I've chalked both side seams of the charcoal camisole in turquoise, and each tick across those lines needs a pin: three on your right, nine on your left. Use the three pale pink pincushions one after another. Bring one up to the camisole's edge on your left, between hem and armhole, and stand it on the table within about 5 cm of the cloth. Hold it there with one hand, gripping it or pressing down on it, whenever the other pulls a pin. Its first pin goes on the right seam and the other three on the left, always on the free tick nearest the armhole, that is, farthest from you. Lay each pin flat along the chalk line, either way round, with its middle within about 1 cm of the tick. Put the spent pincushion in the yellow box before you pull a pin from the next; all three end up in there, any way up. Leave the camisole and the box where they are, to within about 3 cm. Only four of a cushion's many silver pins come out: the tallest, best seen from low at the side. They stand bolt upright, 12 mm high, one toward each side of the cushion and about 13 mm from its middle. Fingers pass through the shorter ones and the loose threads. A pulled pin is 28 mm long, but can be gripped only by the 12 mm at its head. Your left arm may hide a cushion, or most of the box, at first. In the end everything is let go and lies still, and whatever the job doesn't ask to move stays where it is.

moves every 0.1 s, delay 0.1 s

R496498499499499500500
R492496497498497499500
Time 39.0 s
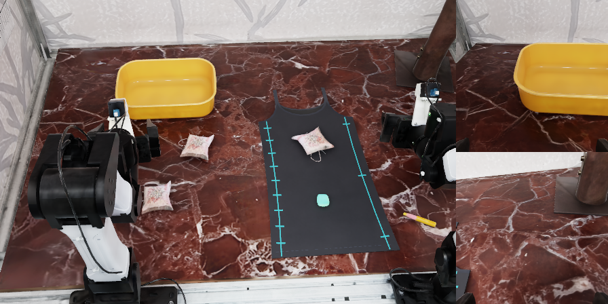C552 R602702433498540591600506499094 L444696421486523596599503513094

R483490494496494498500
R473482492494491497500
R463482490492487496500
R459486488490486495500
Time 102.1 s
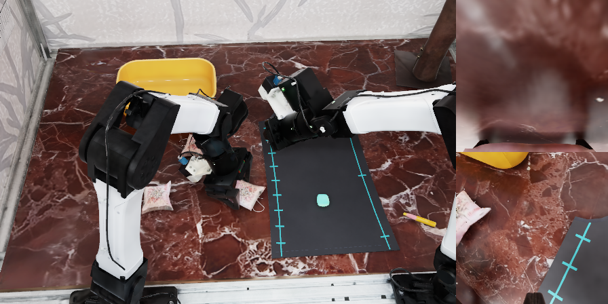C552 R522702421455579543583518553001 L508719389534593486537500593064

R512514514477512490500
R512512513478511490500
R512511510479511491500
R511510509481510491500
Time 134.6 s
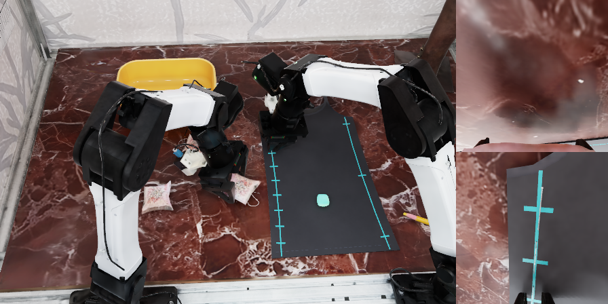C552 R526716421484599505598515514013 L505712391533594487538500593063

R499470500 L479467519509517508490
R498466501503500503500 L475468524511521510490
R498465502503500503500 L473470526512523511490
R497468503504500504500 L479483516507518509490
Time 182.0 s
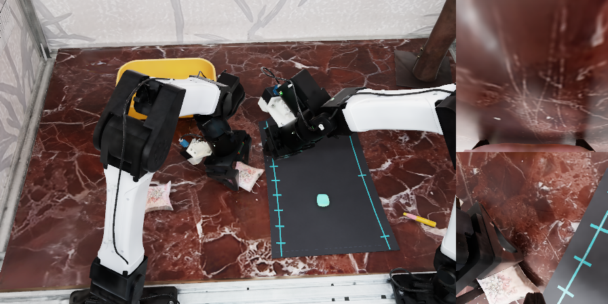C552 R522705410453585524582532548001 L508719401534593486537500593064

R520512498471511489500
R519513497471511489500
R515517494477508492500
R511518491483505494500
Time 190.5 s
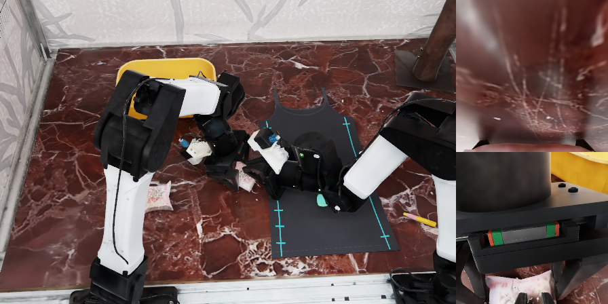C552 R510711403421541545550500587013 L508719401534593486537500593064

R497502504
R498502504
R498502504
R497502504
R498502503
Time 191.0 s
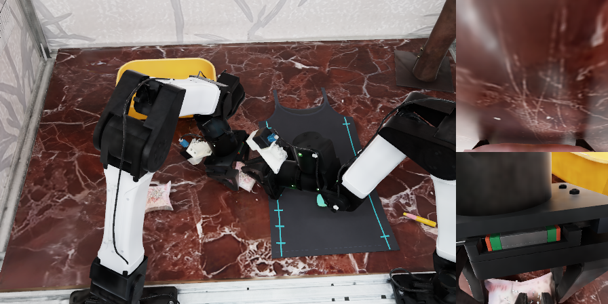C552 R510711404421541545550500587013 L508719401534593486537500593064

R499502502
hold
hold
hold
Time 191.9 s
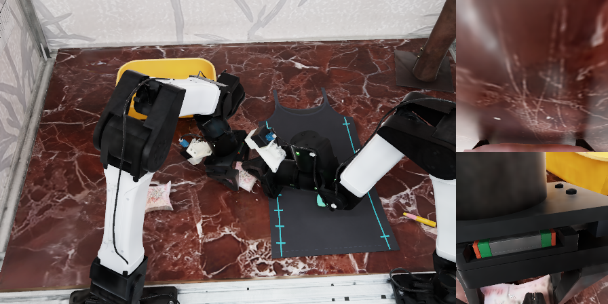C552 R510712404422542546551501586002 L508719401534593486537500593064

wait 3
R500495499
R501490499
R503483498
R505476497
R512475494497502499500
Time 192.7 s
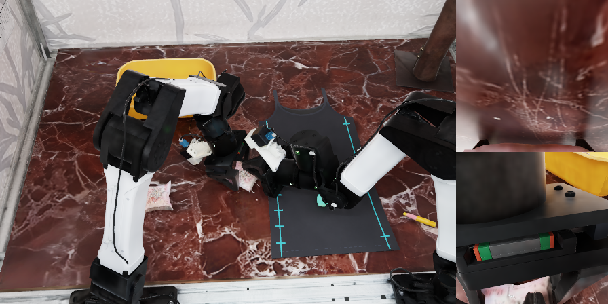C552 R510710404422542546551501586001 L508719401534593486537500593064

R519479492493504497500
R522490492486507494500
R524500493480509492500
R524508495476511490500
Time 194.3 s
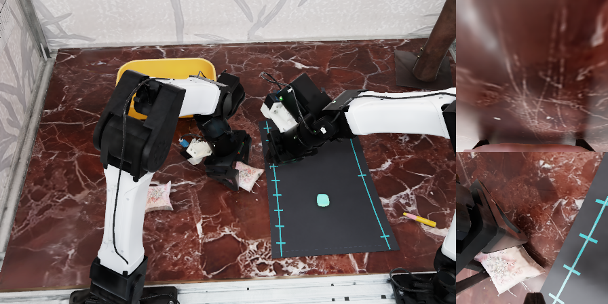C552 R523705404455587520584533544001 L508719401534593486537500593064

R520513488472512489500
R516517488477509492500
R512518488483506494500
R508517489488503496500
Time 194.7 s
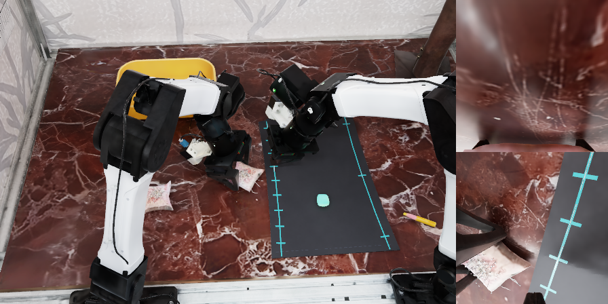C552 R525709404464593505590534527001 L508719401534593486537500593064

R504512493492502498500
R503506497495501499500
R503505498497501500500
R503506498
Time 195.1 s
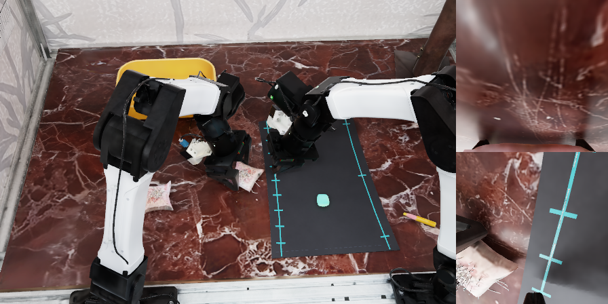C552 R526713403467594499592532523001 L508719401534593486537500593064

R503508498
R504511497
R505511496496500499500
R506510494496500499500
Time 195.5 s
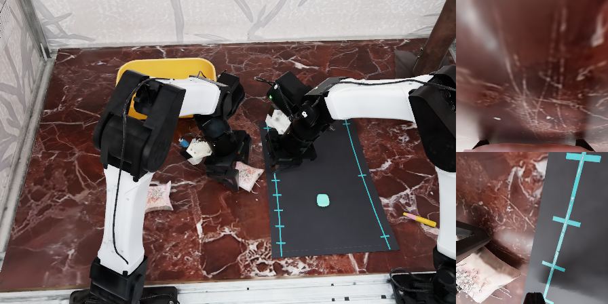C552 R525714404466594501592533523001 L508719401534593486537500593064

R507507494496500499500
R507505495497500499500
R507505494497500499500
R507505494497500499500
R506504495497500499500
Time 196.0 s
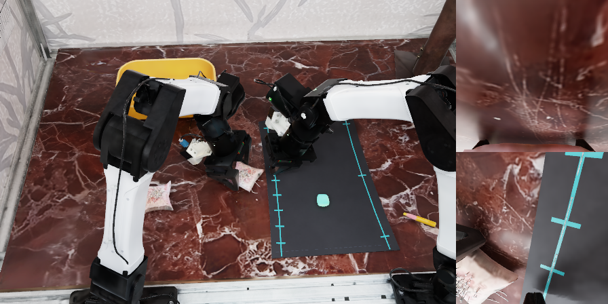C552 R526715403466594499592533522001 L508719401534593486537500593064

R504502497
R503500498
R502500498
R501500498
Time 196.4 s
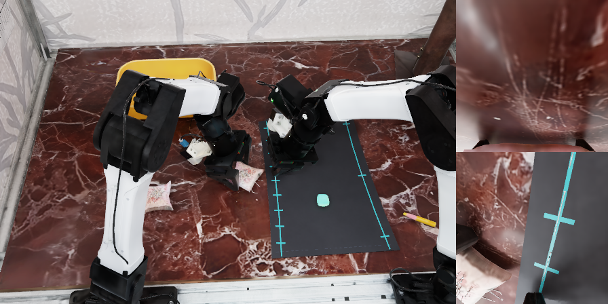C552 R526716403466594498592534521001 L508719401534593486537500593064

hold
hold
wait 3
R500499500500500500519
R500499500500500500519
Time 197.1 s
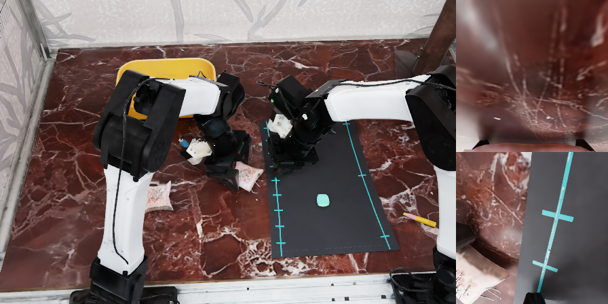C552 R527716403466594498592533521004 L508719401534593486537500593064

R500500500500500500513
hold
hold
hold
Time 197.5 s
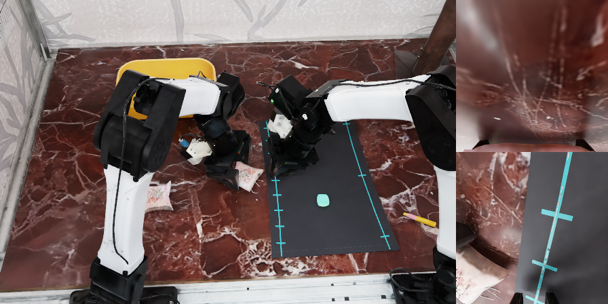C552 R527716402467594497592533521019 L508719401534593486537500593064

R501491500
R503483499501499501500
R502476499507497503500
R499468500514494506500
R497466501520491509500
R494469504525489510500
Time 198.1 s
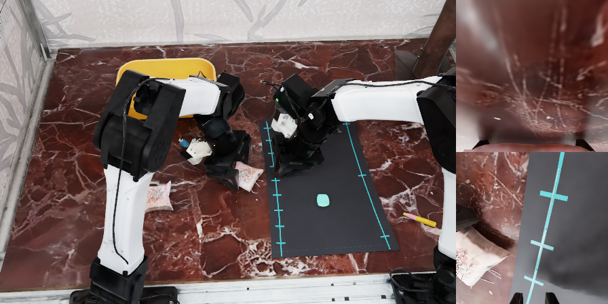C552 R529712400465594499591534524019 L508719401534593486537500593064

R490474505527488510500
R487476506528487510500
R484477507529488511500
R483476508530488512500
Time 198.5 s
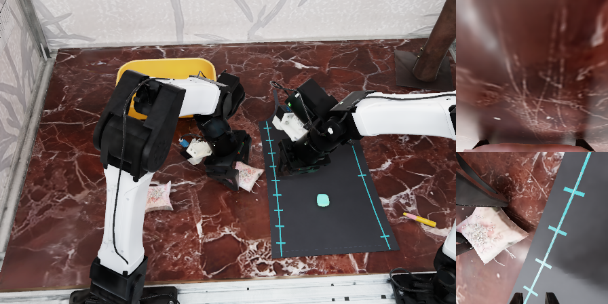C552 R529707398459590511585535539019 L508719401534593486537500593064

R480478506530488513500
R478478506531488513500
R477481506531488514500
R477482506532489515500
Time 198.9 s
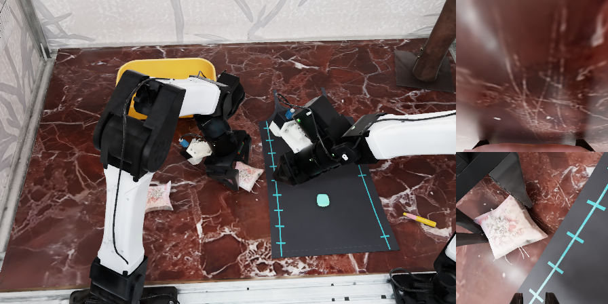C552 R527707395449583524577530557019 L508719401534593486537500593064

R478484508532489515500
R478483509533489516500
R477481511532490517500
R478481511529491516500
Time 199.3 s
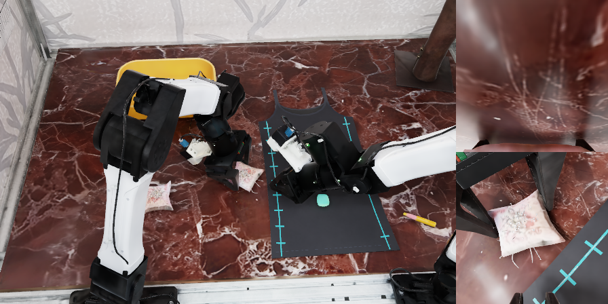C552 R525710392438570535565520573019 L508719401534593486537500593064

R480483510526492514500
R482484509523493513500
R483484508522493513500
R484485506520494512500
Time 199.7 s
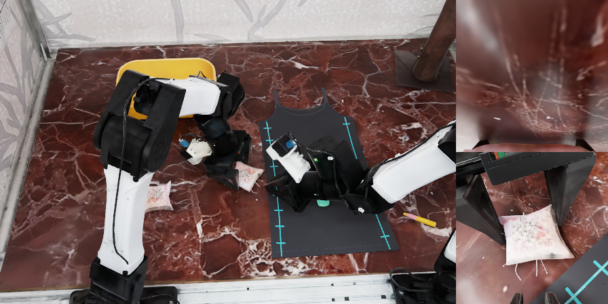C552 R523712392430558541557511582019 L508719401534593486537500593064

R486484505518495511500
R487482505516495511500
R488480505513497510500
R490482504510498508500
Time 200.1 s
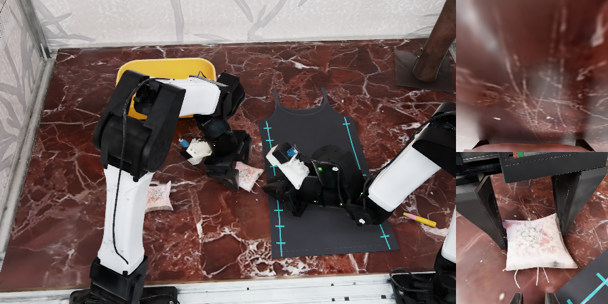C552 R522713393425550544552504585019 L508719401534593486537500593064

R491483503507499507500
R493486502505499505500
R494490501504499504500
R495492501503499503500
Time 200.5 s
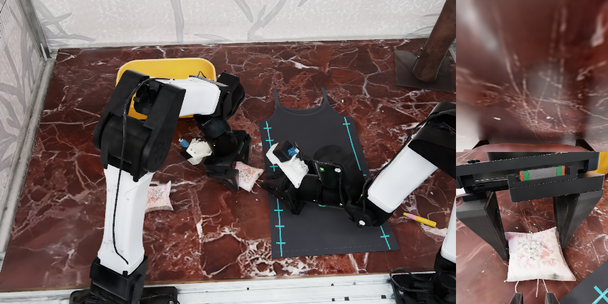C552 R520711394423544546551501586019 L508719401534593486537500593064

R496494501502499502500
R498497501
hold
hold
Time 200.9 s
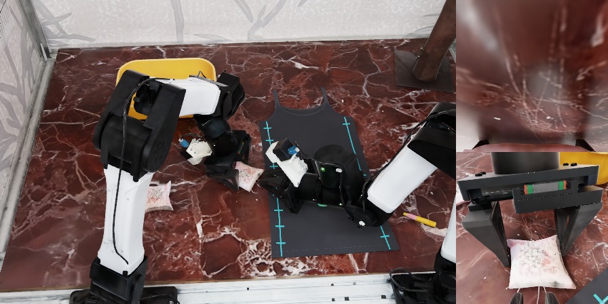C552 R519709394422542546551500586019 L508719401534593486537500593064

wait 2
R495500502501500501500
R492500505
R484500510502500503500
R478497514503501505500
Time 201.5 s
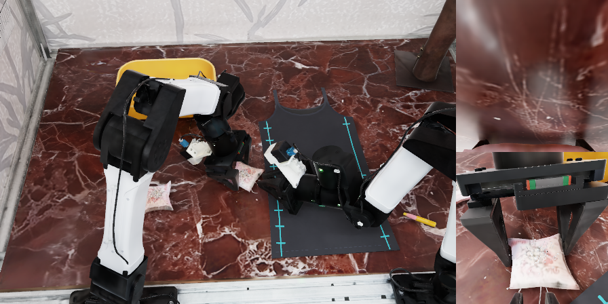C552 R519710394422542545550501586019 L508719401534593486537500593064

R482495511503501505500
R484494510503501505500
R486493511503502505500
R487494511502502504500
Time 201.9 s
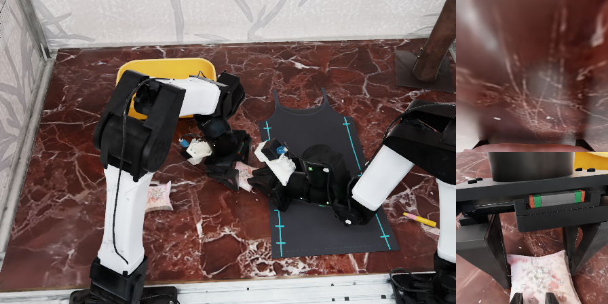C552 R513711397420539545549500587019 L508719401534593486537500593064

R489496509502502503500
R491497508501502503500
R491499508
R493499507
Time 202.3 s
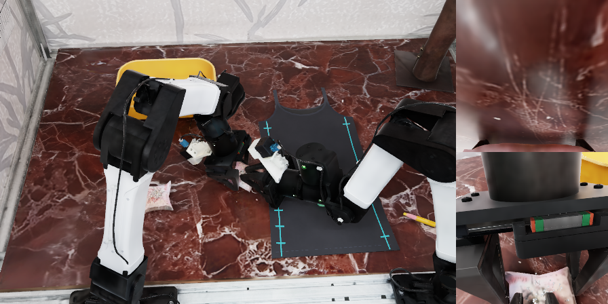C552 R509711399419536546549500587019 L508719401534593486537500593064

R493498507
R493498507
R492499507
R495500506
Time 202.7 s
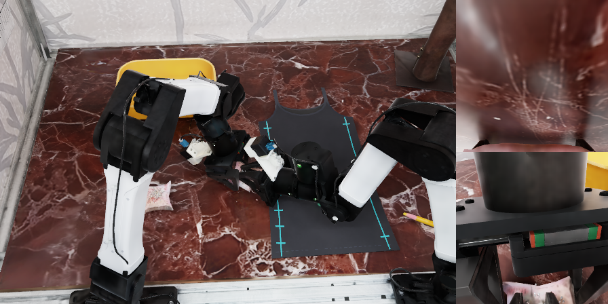C552 R507711400418535546549500587019 L508719401534593486537500593064

R497500504
R500500504
R500500504
R500499504
R500499504
R500499503
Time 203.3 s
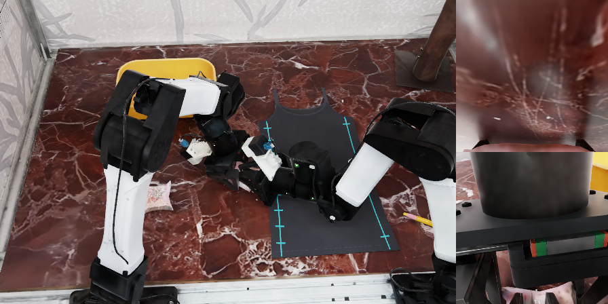C552 R506712401418535546549500587019 L508719401534593486537500593064

R500500502
hold
hold
hold
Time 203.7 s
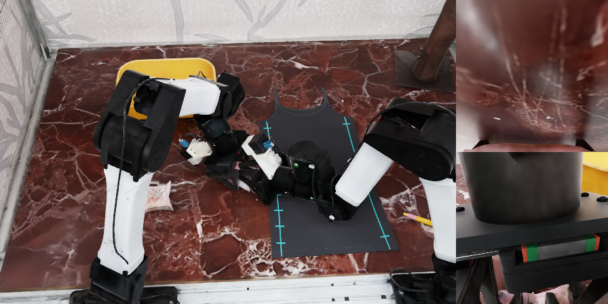C552 R506711401419535547550500586019 L508719401534593486537500593064

hold
R500500500500500499481
R500500500500500499481
R500500500500500499495
